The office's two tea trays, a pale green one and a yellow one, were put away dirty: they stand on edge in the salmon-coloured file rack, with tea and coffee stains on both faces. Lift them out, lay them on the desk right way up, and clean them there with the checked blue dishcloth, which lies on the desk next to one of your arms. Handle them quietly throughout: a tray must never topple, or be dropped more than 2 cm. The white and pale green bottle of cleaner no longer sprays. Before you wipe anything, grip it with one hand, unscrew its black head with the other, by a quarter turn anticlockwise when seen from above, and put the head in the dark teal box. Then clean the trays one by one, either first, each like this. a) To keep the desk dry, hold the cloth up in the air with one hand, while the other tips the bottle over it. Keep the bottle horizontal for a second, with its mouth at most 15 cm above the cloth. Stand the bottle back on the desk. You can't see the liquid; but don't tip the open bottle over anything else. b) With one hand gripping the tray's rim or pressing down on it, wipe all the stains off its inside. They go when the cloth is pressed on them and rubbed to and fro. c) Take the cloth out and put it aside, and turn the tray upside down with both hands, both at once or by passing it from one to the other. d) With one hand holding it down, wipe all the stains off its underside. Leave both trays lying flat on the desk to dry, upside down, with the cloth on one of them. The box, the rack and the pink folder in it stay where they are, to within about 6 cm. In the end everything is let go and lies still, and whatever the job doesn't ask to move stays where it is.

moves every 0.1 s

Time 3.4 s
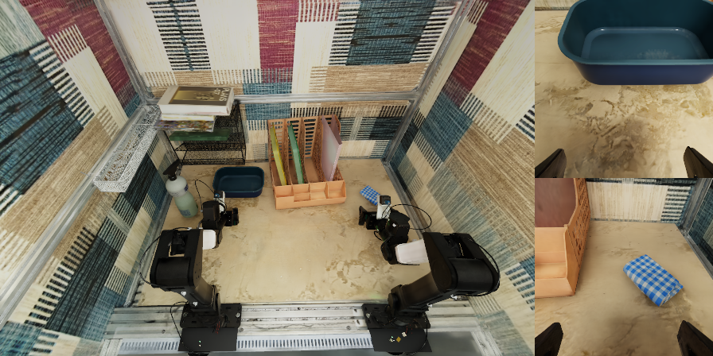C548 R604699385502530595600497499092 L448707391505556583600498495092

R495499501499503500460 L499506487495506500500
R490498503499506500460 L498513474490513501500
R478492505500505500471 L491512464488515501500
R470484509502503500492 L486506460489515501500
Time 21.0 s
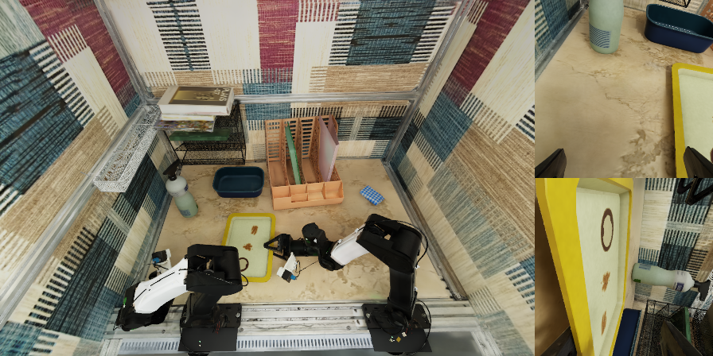C548 R494704344405529512470405498064 L421693326499548588598481511092

R507524489496498493500
R505518491497498494500
R504512494498499496500
R502507497
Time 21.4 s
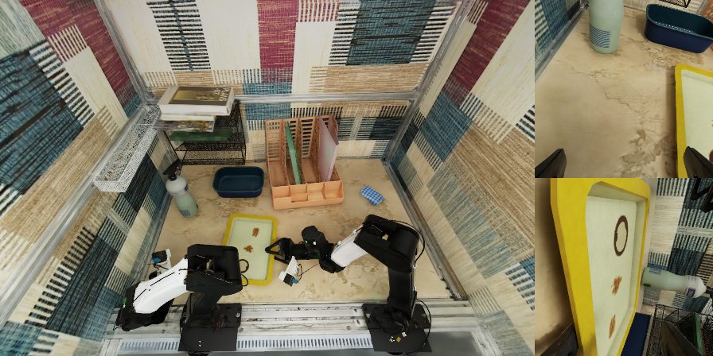C548 R496708341407534510466406500064 L421693326499548588598481511092

R501504498
R500503499
R501503500
R501502500
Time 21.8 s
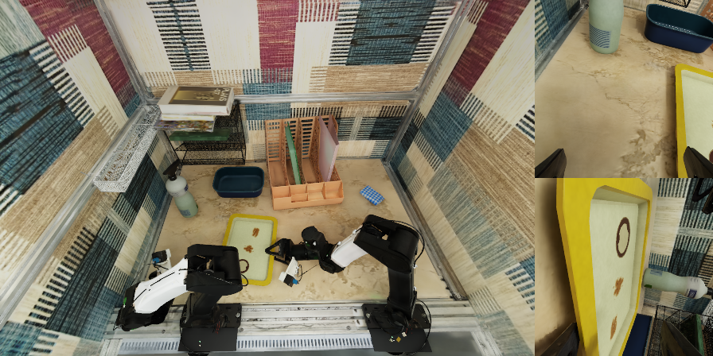C548 R496708341407535510465406500064 L421693326499548588598481511092

R501501500
R500501500
hold
hold
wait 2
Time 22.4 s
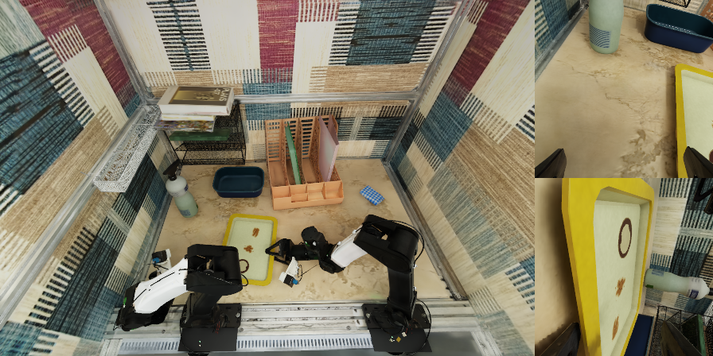C548 R496709341407535510465406500064 L421693326499548588598481511092

R505502499499499498500 L489502509497495495460
R510505497499499496500 L478503519493490489460
R510505498499499496500 L477503517493490491472
R513502498500499495500 L480498522494493495492
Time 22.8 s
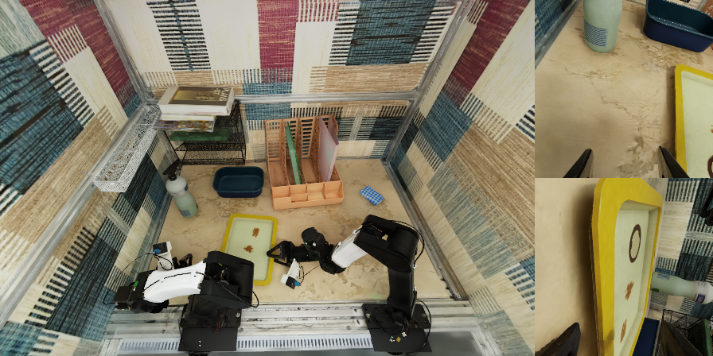C548 R497711339408538508462408501064 L420693332502553585597477512047

R516499499500500495500 L487495528494499499500
R518500500499500494500 L494493531495504503500
R520497500498501494500 L495489533495505506500
R520493500497501493500 L495487535496505507500
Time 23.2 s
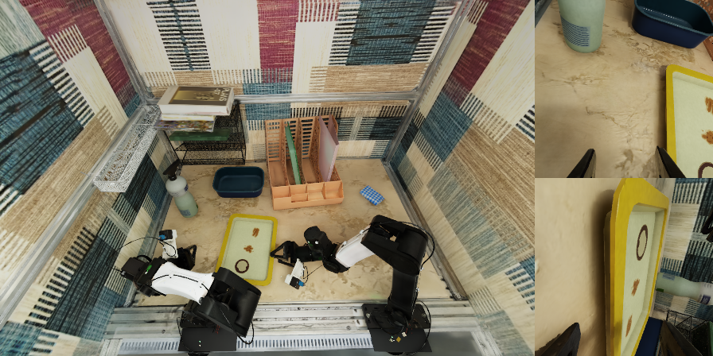C548 R502712339410543507457410502064 L425693341514558580597474503045

R521490499496502493500 L497484540497508509500
R518479499495504497500 L498482542498506509500
R516471499494506500500 L498481544499505508500
R515466500492508501500 L500481545500504507500
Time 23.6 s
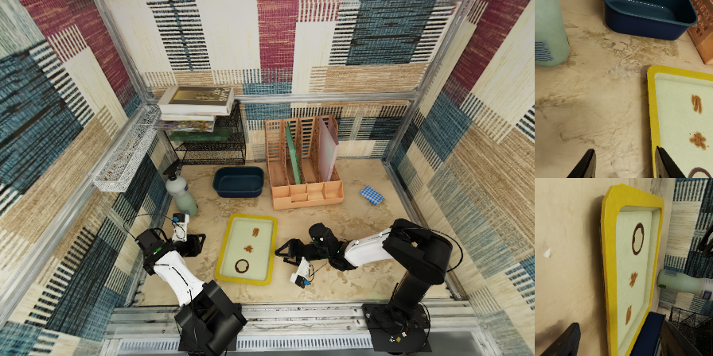C548 R506705338411546507455411506064 L431691352525564573596475489045

R511474502494508501500 L493482535502500506500
R511472502492511503500 L496481535504497506500
R511469501491513504500 L501480537505495506500
R511462500490515505500 L508478542506497506500
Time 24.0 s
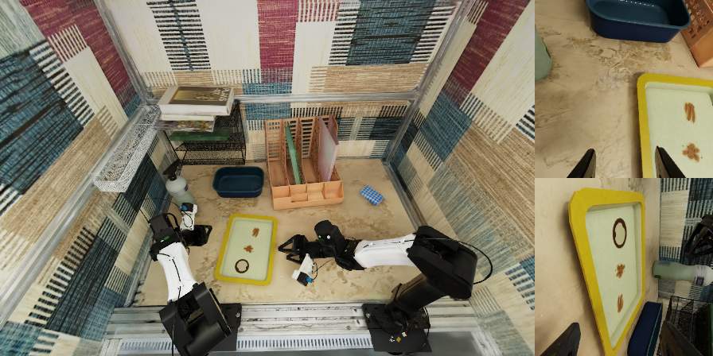C548 R509696337411544512458410515064 L437690359528566569596475485045

R510457498489516507500 L511475544508494506500
R509460493488517507500 L512474544510491505500
R510466492487517506500 L514472542512489505500
R511468492487517506500 L515471540513488504500
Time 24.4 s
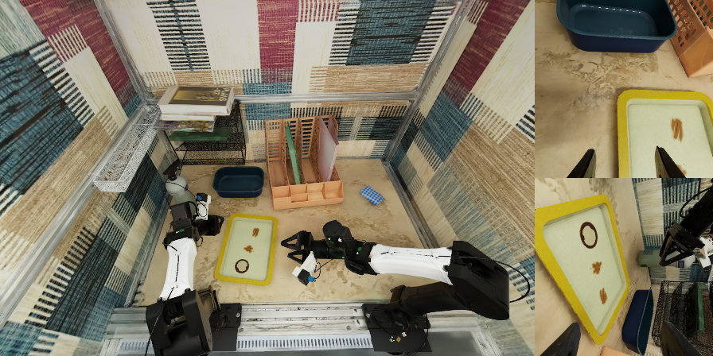C548 R510683334409538520468409527064 L447688368527566569596477484045

R512469494487517506500 L517471538514487504500
R512468495487518506500 L520471537515487503500
R510476499490514505500 L509473531514488502500
R508473500491514506500 L510474531514488501500
